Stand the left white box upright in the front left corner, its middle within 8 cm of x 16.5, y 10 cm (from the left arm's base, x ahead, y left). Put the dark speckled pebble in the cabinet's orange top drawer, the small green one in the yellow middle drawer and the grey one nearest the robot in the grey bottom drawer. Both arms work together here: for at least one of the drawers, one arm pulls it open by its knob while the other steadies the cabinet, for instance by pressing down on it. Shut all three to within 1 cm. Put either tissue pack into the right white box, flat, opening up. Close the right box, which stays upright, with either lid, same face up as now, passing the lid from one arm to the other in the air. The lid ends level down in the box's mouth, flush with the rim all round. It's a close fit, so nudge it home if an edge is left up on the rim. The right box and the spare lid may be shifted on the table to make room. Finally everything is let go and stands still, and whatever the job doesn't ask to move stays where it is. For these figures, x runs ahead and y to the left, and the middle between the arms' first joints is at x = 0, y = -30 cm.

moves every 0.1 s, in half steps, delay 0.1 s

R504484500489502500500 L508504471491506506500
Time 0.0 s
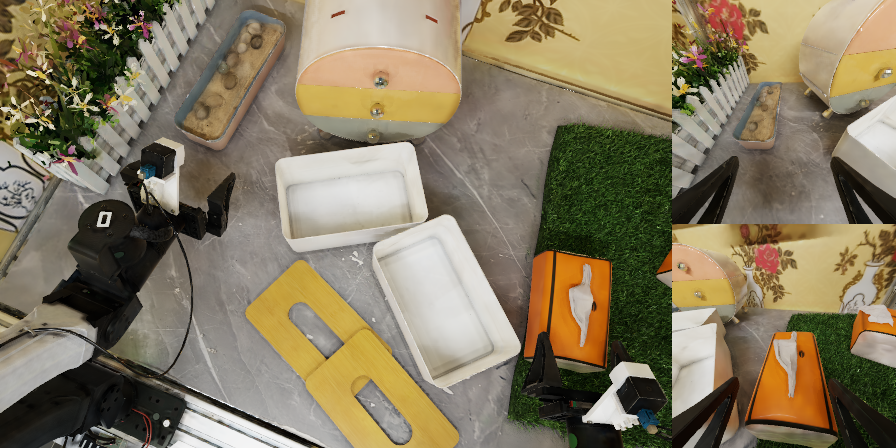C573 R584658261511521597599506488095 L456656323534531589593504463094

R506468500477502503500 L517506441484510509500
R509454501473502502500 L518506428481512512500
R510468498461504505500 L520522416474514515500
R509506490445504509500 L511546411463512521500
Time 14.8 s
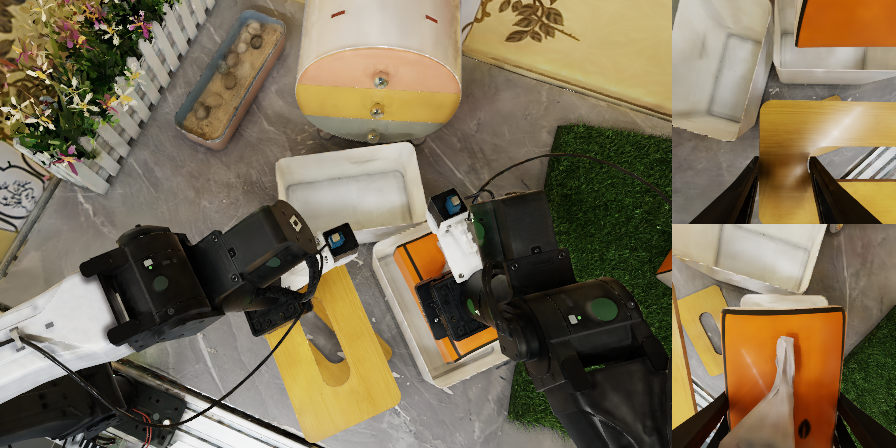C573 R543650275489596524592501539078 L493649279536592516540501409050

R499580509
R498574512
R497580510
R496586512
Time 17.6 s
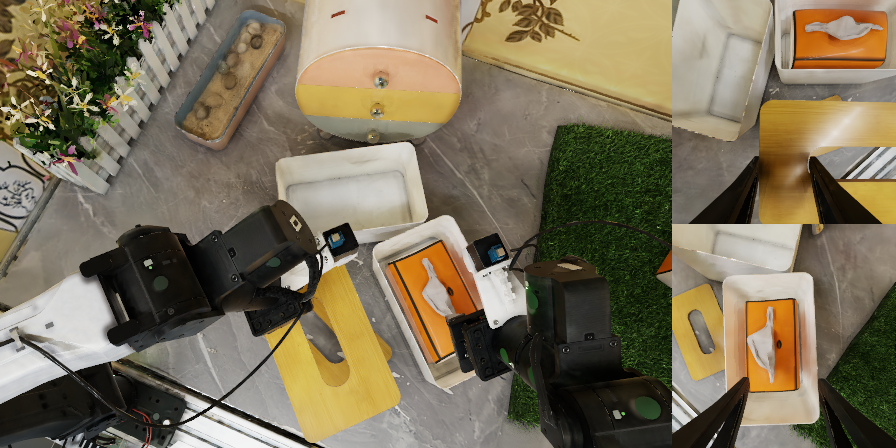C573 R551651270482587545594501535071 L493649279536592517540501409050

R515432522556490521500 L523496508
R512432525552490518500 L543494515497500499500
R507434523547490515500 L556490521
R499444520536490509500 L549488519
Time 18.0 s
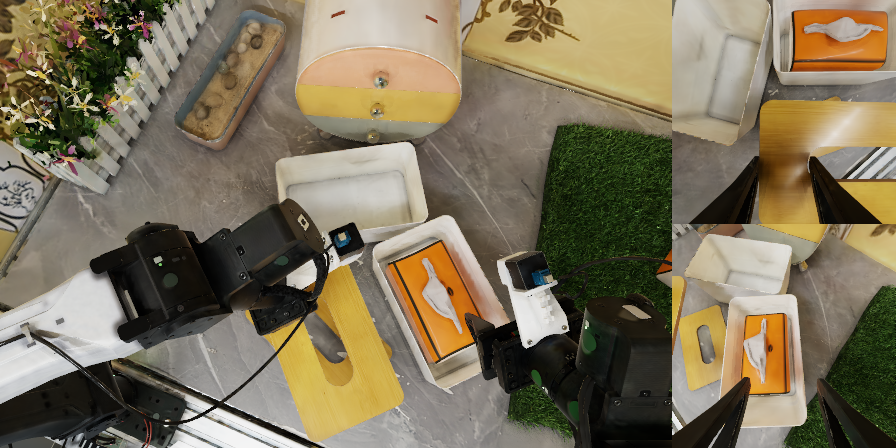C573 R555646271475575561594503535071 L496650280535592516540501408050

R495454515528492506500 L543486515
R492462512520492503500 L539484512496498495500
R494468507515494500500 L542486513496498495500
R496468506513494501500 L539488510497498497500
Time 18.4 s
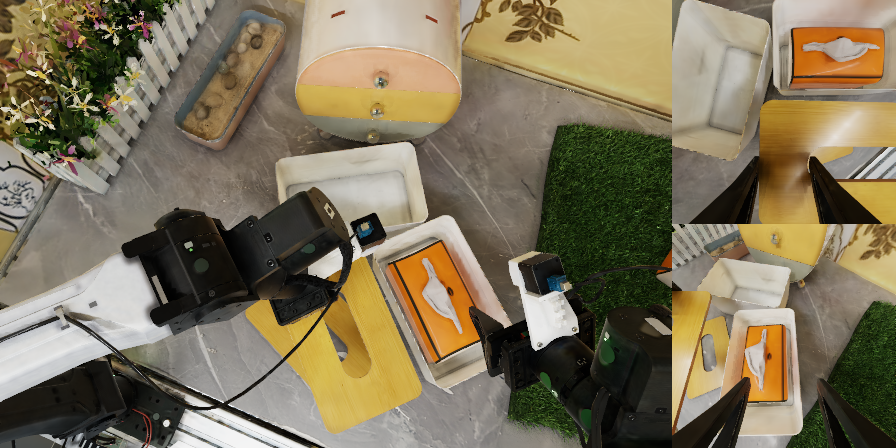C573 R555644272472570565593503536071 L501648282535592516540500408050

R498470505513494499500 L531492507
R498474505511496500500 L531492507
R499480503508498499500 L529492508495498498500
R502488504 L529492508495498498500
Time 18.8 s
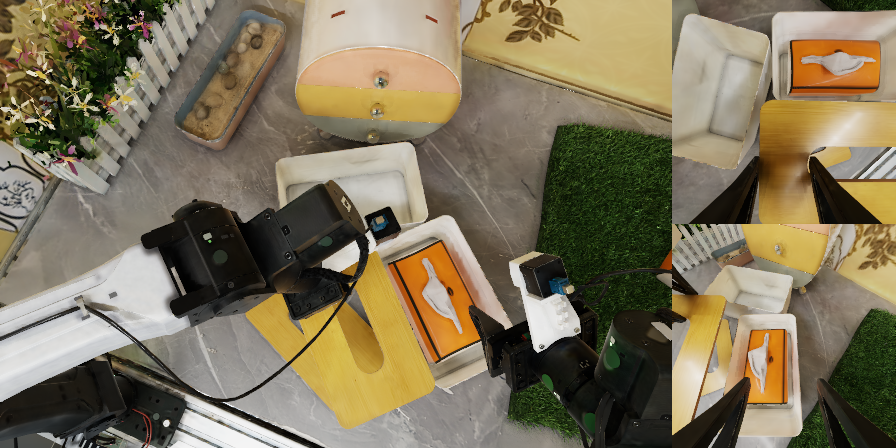C573 R554641273470567568592502539071 L504648283535592515540500408050

R501492502 L526492505495498498500
R501496502 L520494503
L515496500
L513496501
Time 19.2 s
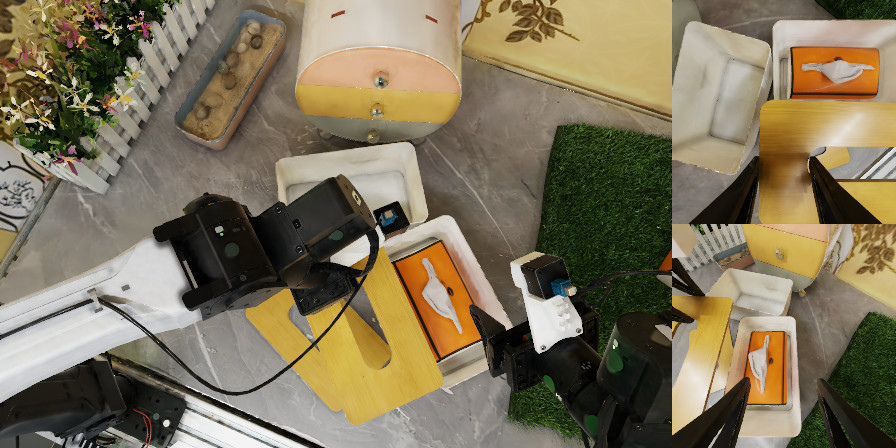C573 R554641273470567568592501539071 L506647284535592515540500408050

L513496501
L513496501
L512498502
L506498500
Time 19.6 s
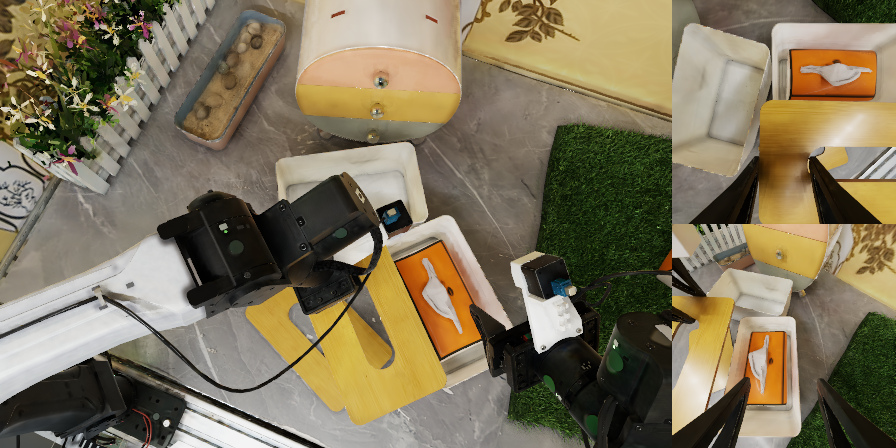C573 R554640273470566569592501539071 L507647284536592514540498409050

hold
hold
hold
hold
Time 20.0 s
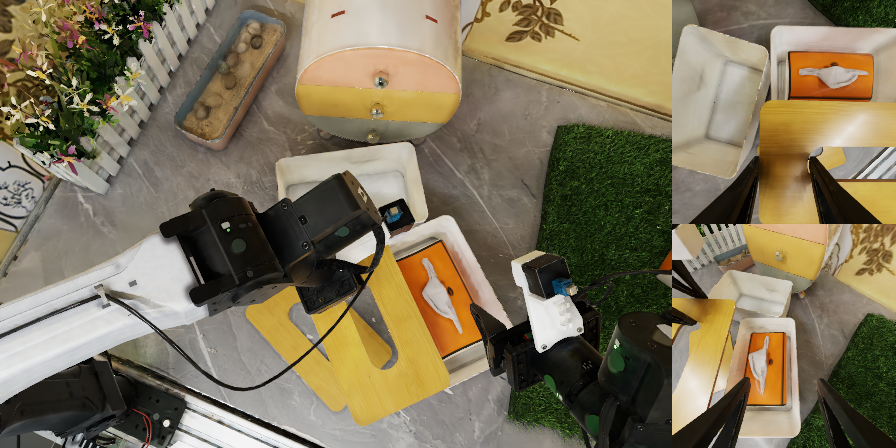C573 R554640273470566569592501539071 L507647284536592514541497409050

hold
L526500511
L554500521
L575500530502498499500
L578500529
R503508501500498500500 L573500526
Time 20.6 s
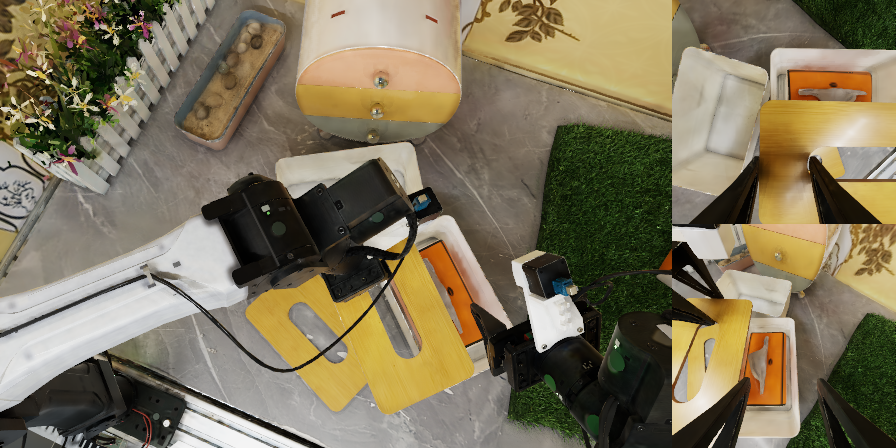C573 R555640273471566569592501539071 L518647288537592513541497409050

R502514506 L572498529
R502512504 L566500529501496502500
R499512503 L558502526
R499514503 L542504519
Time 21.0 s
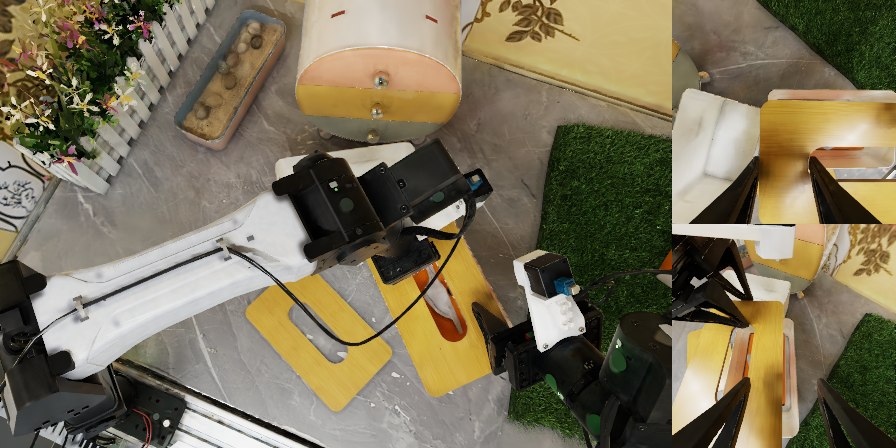C573 R555640273471566569592500538071 L531646293538591513541496409050

R496526506 L519504510
R493536509 L501506502502498506500
R493542509 L491506499
R492542507 L494504500
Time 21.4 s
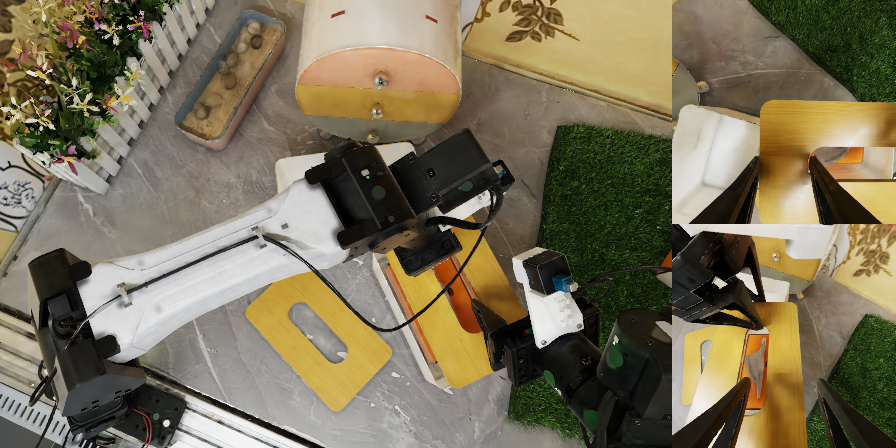C573 R555643274471566569592500538071 L534647294537592513542496409050

R495530504 L494504502
R493526505 L494504502
R493526503 L496504502
R492528501 L496504500
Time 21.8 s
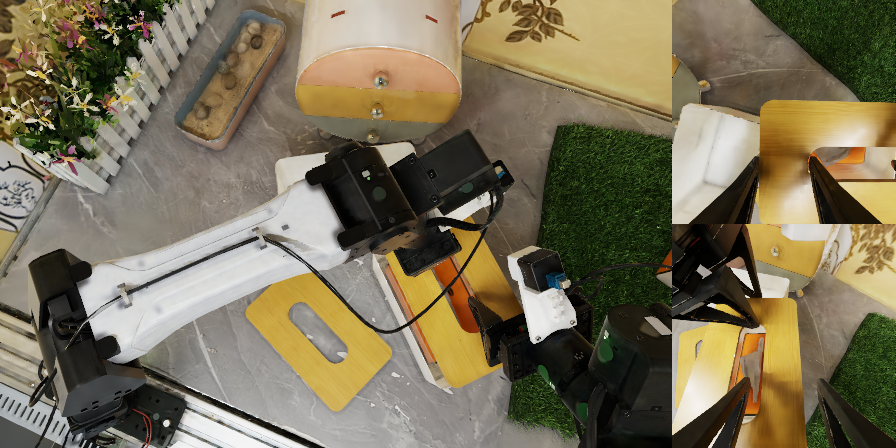C573 R555644276471565570592500538071 L534647294537592514542497409050

R492532501 L496504500
R490532502 L497502499
R492530501 L497502499
R493526499
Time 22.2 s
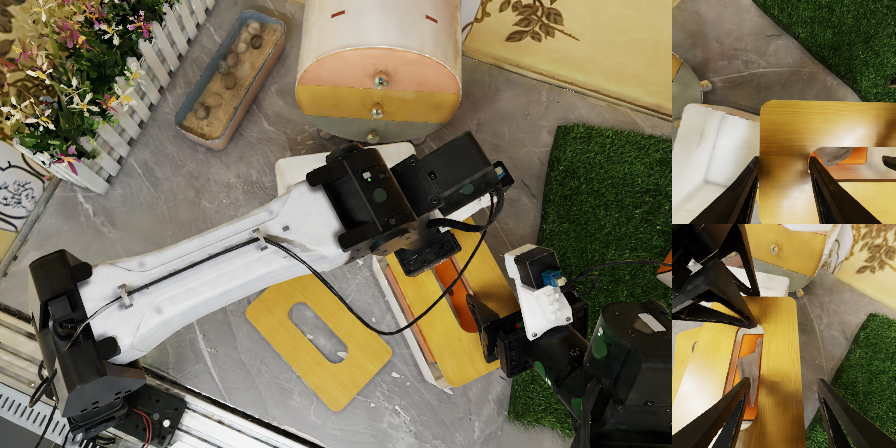C573 R555647277471565570592500539071 L534647294536592515542498409050

R494522496
R494520496
R493522494
R494518496496498500494
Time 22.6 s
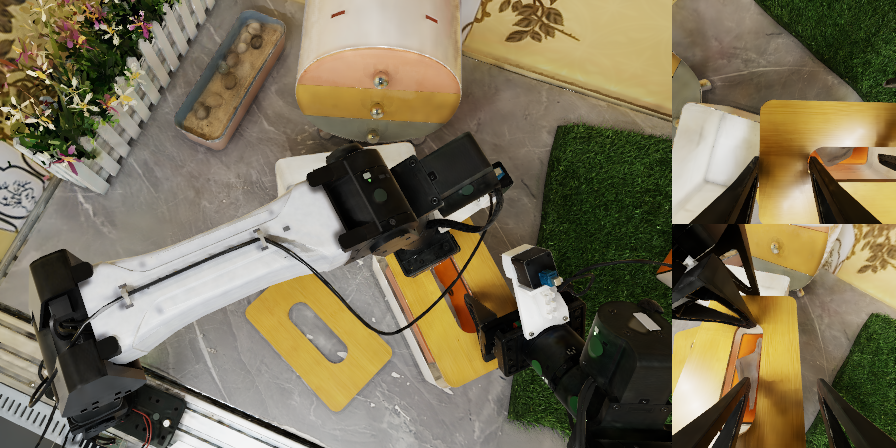C573 R554648277471566569592500539071 L534647294536592515542498409050

R497510497498498501494
R499504498498498501488
R499500498500500500488
R500500500500500500488
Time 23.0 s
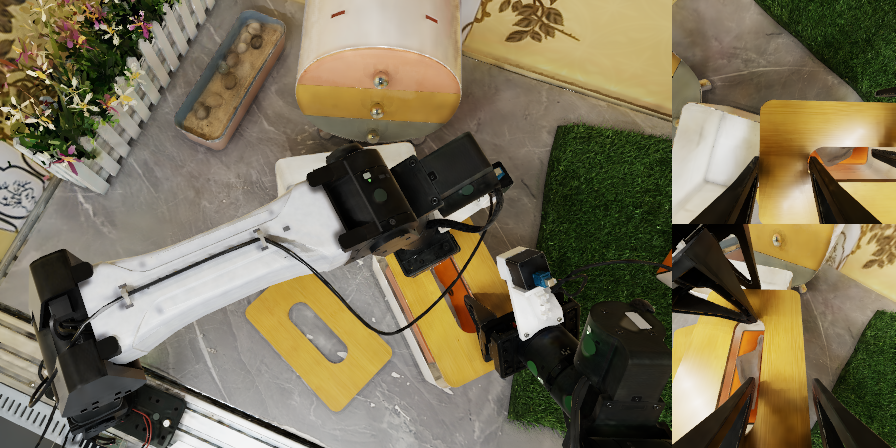C573 R554649276470566569592501539055 L534647294536592515542498409050

R500500500500500500488
R500500500500500500488
R502500499500500500488
R502500499499500498488
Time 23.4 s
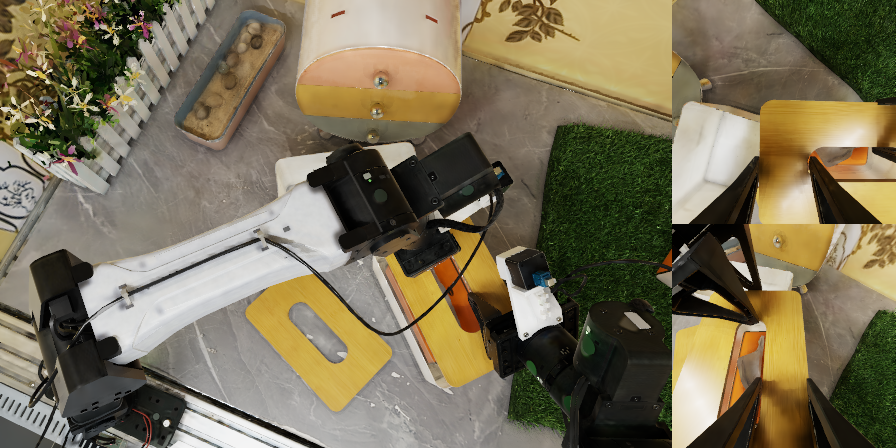C573 R554649276470566569592502539046 L534647294536592515543498410050

R502502499499498498488
R501502497499498498504
hold
hold
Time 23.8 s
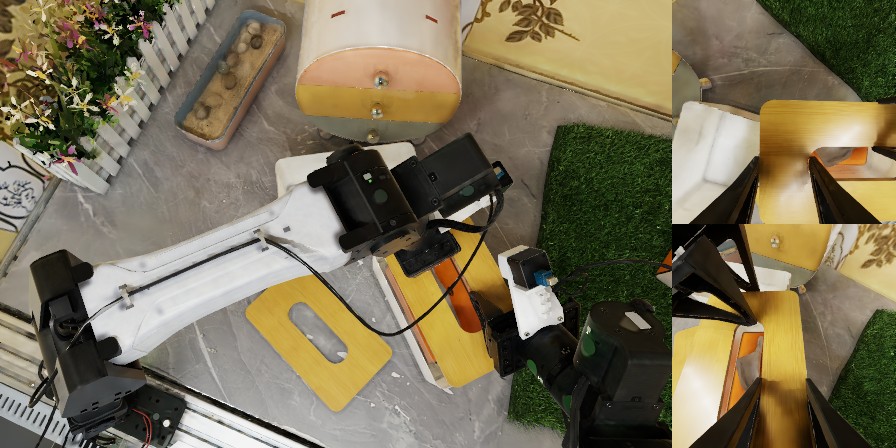C573 R554649277470566569592501538045 L534647294536592515544498410049

hold
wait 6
R497502497
R497502497
hold
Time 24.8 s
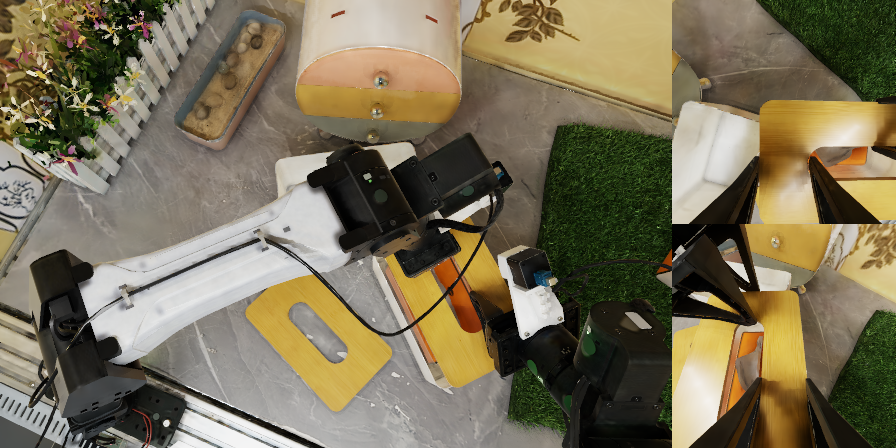C573 R554649277471566569592501539045 L534647294536592515544498410049

L500500500500502500515
L500500500500502500515
L499500503500498500510
R502490510502506506500 L500500504500492500500
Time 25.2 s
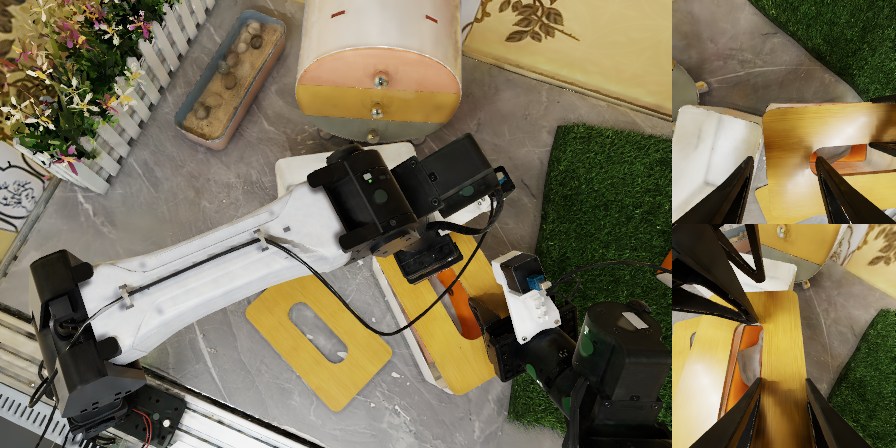C573 R554651275470569566591499542045 L534647293536592513539498408063

R501486513505506507500 L500500504499492498500
R501486513505506507500 L498500505499492498500
R501486513507506506500 L486480503500492500500
R503486512506504504500 L477458501500494500500
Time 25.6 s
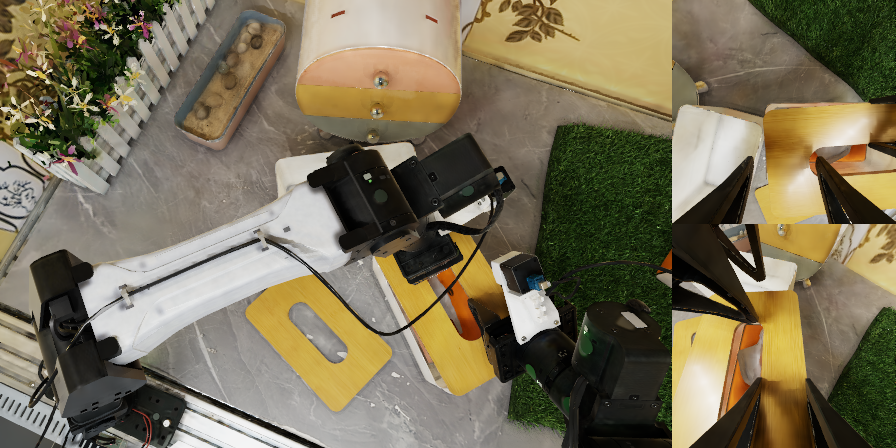C573 R554651275470568567591501541045 L534647293536592513540497408063

R501490508 L452452489
R502494504 L432450480502500499500
R501496502 L426462478
L419490486502506506494
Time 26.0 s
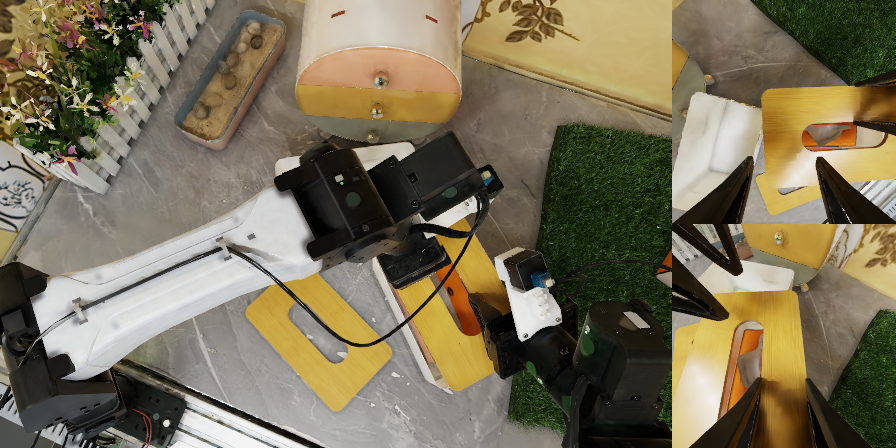C573 R554650276469567568592501540045 L526639290537592514541497409063

L418516494503512507494
L425532500504516509488
L434540514505520507488
L446542526508526503488
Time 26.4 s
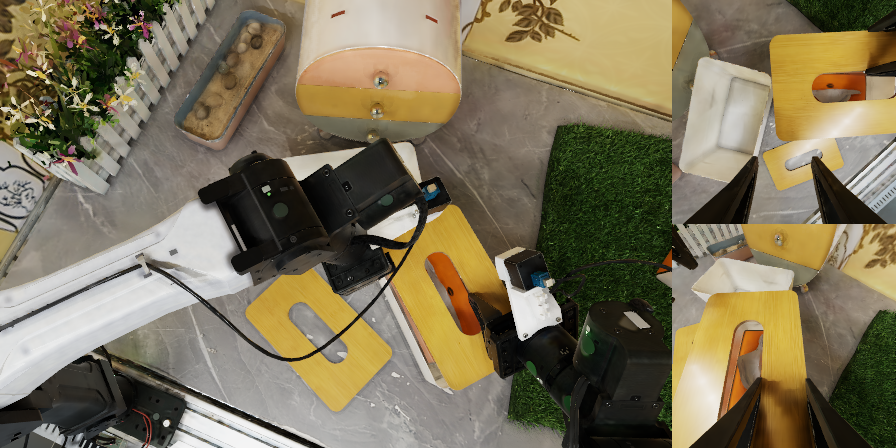C573 R554649276469566568592501540045 L512642288533594513536500407048

L454546530508526503492
R506502498500502496500 L459548532508526503495
R507506497501502493500 L468540528507526501500
R511508495501502491500 L476534525506526500500
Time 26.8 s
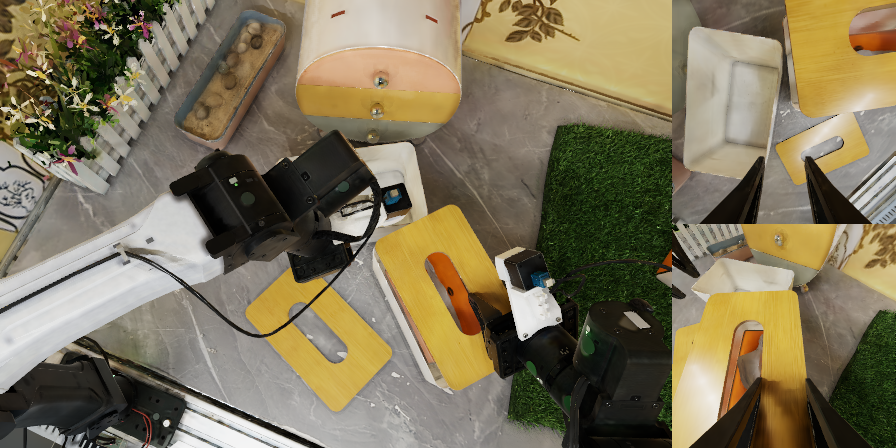C573 R554649276470566568592501540045 L503650293530595511527503404040

R515510494500504489500 L479528523506522500500
R515510494502504488500 L486522519504520498500
R512510493500502489500 L494514511504514498500
R516512491501504487500 L499506507501510497500
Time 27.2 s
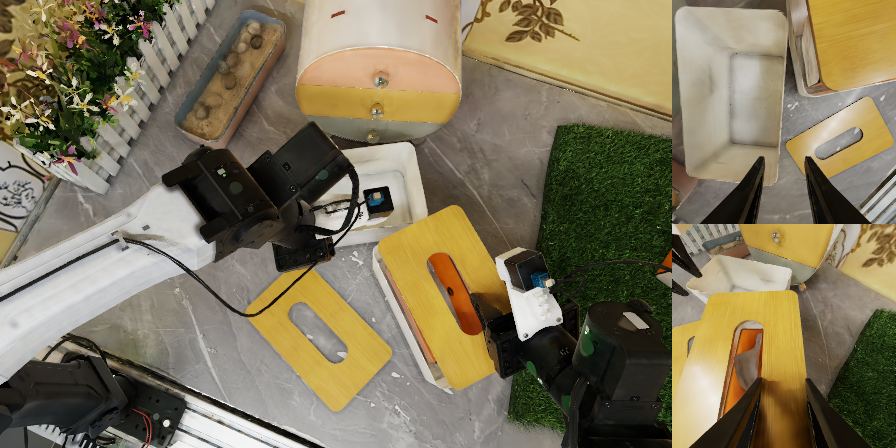C573 R555650276472567568592499539045 L499654296530595511519505402040

R520512490502504484500 L503504501501508497500
R521514489503504481500
R521512489503504481500
R522512491503504481500
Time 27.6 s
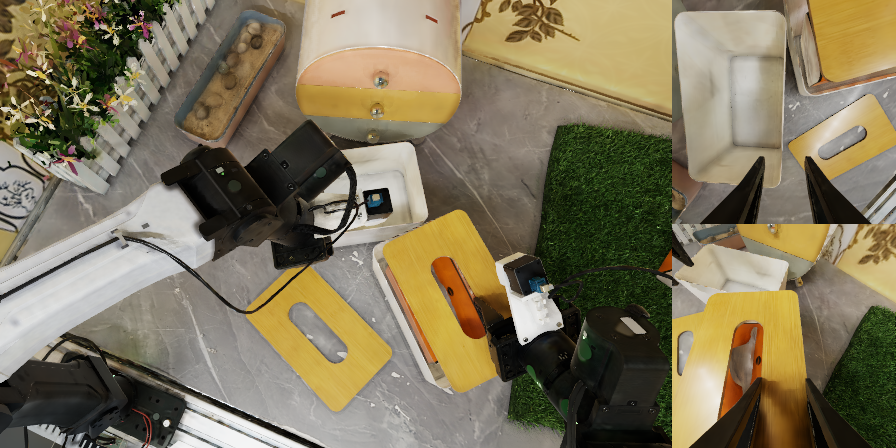C573 R557652275476569569592494538045 L499654296531595511517506402040

R522512491503504481500
R519510492504504483500
R515506494504502488500
R510500498503502490500
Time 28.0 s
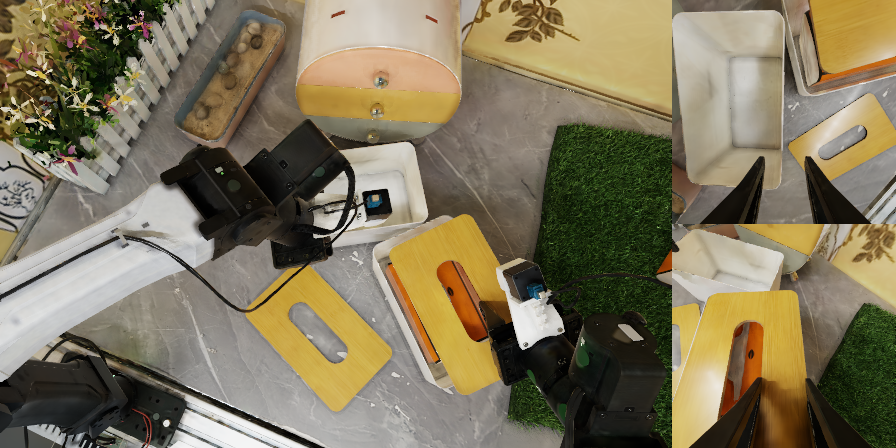C573 R559654274481569569592489537045 L499655296531594510516505401040

R507498497503502492500
R507500497503502492500
R506500498501500493500
R504500498
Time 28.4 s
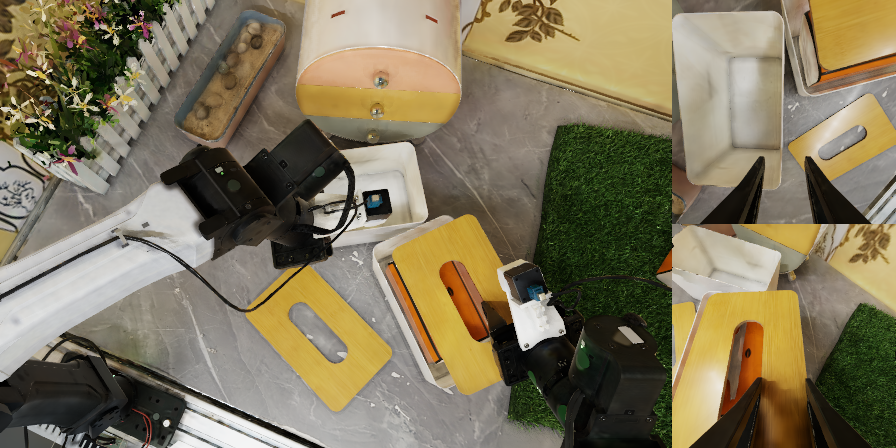C573 R559653274483569570592487536045 L499655296531594510516505401040

hold
hold
hold
hold
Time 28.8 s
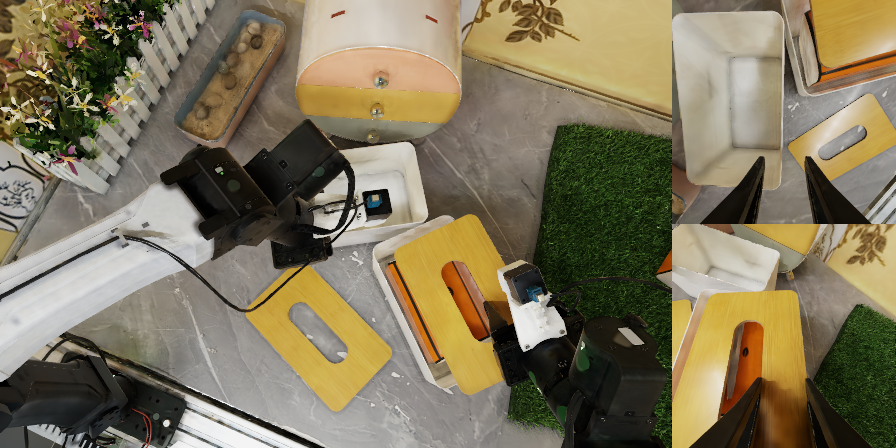C573 R560653274484569571592485536045 L499655296531594510516505401040

R489502511503500503500 L509528505
R481504523507500506500 L517556510
R481504523505500507500 L517554510
R485512526506500509500 L525566514498498501500
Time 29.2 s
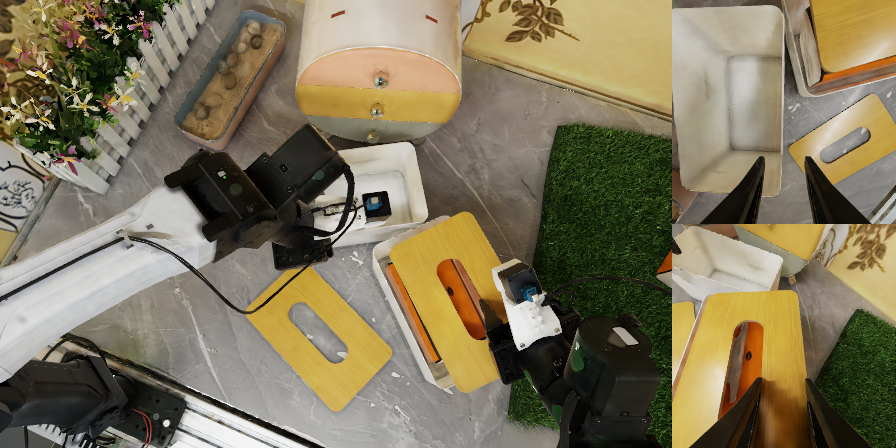C573 R557653276482567572591484538045 L500659296532594510516506401040

R487516527506502509500 L530568516
R485514528506500509500 L529570512
R487522520511498511500 L525564509
R491526515516498513500 L523554508
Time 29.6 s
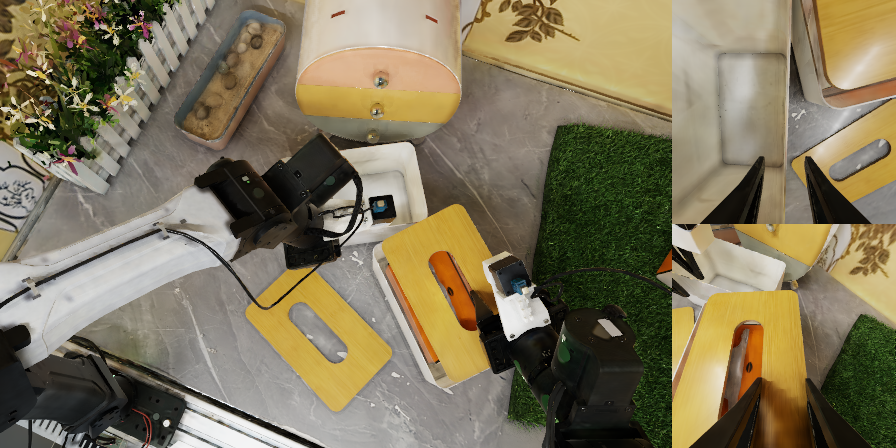C573 R556655279481564574591484538045 L502667298532594510516505401040

R492522507513498512500 L519538505
R496508510509498511500 L513528501
R497494514507500508500 L508522499
R494496502503500507500 L506522498
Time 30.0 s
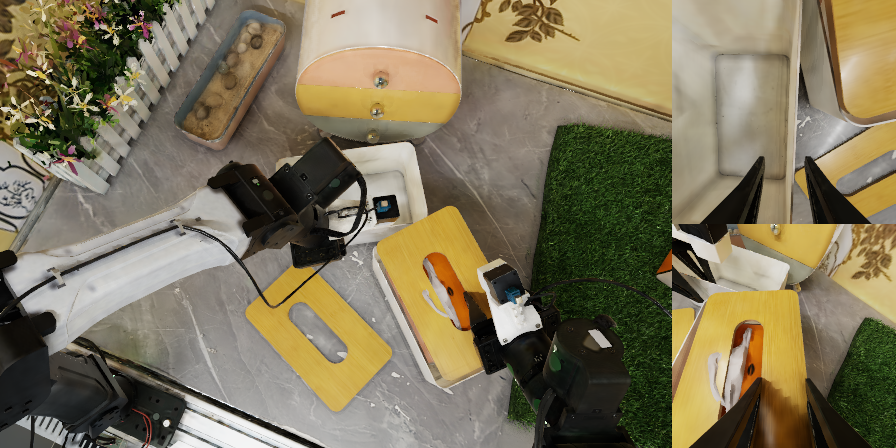C573 R554657279478560577591484539045 L504669300533594512517506402040

R493502492500500506500 L505522496
R492506486499502507500 L502524495498498505500
R493502488500502506500 L502520495
R492496490500502506500 L502512495
